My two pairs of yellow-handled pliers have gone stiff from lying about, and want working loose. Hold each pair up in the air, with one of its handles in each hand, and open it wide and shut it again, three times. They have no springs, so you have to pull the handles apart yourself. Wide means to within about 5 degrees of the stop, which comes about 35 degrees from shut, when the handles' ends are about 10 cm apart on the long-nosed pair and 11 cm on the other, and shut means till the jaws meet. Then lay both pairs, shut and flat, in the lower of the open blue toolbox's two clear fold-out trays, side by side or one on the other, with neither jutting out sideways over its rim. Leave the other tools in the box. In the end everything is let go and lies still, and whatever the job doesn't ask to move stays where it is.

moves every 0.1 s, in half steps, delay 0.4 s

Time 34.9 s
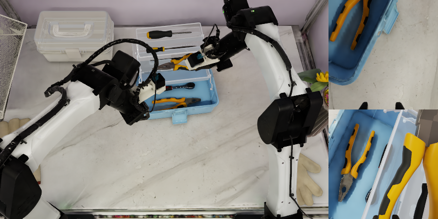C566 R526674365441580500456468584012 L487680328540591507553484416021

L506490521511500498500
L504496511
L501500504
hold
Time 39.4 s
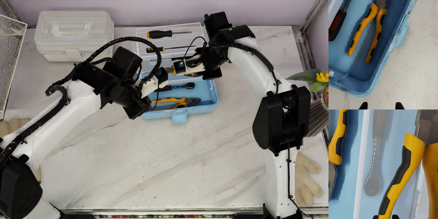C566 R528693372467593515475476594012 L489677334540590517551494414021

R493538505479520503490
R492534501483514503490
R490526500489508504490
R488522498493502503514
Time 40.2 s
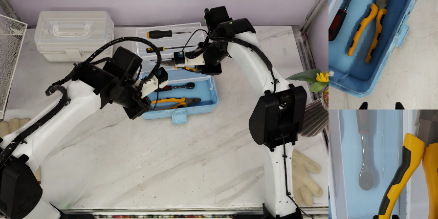C566 R529691374470594514490482598013 L489677334540590517551494414021

R488522498495498503500
R497510493493498503500
R509490493494500501500
R516454491498498502500
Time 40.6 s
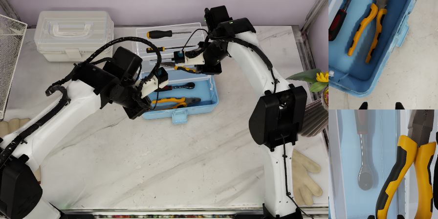C566 R529691375469594515490481598021 L489677334540590517551494414021

R519428485
R525418472
R527414458
R525428451494496501500
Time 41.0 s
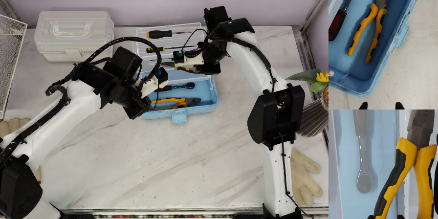C566 R529688376468594515491481598021 L489677334540590517551494414021

R525436460501500508500 L505504505503504509500
R527440470508506514500 L512506510501510516500
R530444481513510518500 L513512516502512523500
R527448498519512521500 L514520515501516529500
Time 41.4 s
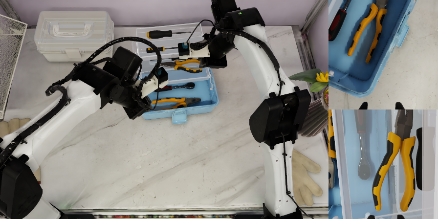C566 R532681374468594514491483598021 L489677334540590517551494414021

R529436499524518528500 L511530518506520538500
R530424491527522533500 L516534527509526544500
R527408482532526538507 L517542531512528551500
R521394481538528541507 L511550530513530553500
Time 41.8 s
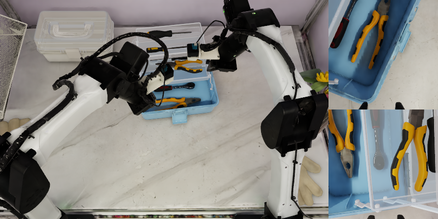C566 R538676369464592515497483598021 L493677337536592517548497413021

R510396477538526541509 L502556525513530555500
R506406477535526543505 L494558523513532555500
R501422472533526542500 L499564530516528547500
R501434468533528542500 L503570539518524540500
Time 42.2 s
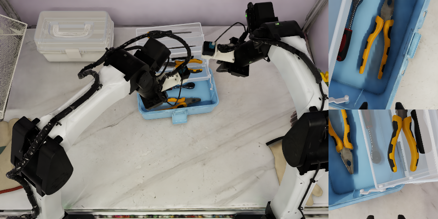C566 R545669364454584528514475596026 L499681343521596520536511408021

R497444483527520531500 L499552530513516529500
R495452491528518527500 L493552527509510520500
R495464495527518523500 L488546522506504513500
R499482484521518522500 L487550518503502509500
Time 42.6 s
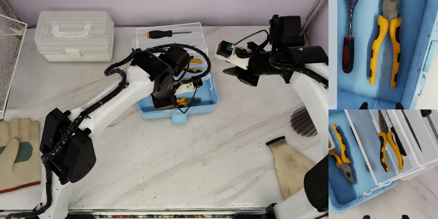C566 R547661356445569547535468588029 L502692347503597523519523404021

R500474490519516518500 L486554512500502510500
R500464502520510512500 L483558507498502510500
R499464508517506507500 L480552511498500510500
R501470506515504505500 L480546513499500508500
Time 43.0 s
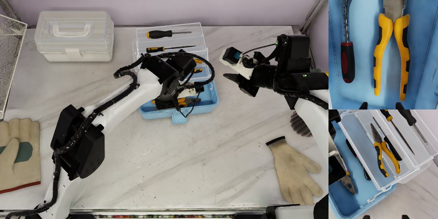C566 R546661353443561554545468583029 L502695349501596527516526405021

R502476502512502502500 L480542513499500508500
R500480500512502502500 L486536510501502508500
R500480498510502500500 L493532507501504508500
R500482498510502500500 L499530506503504507500
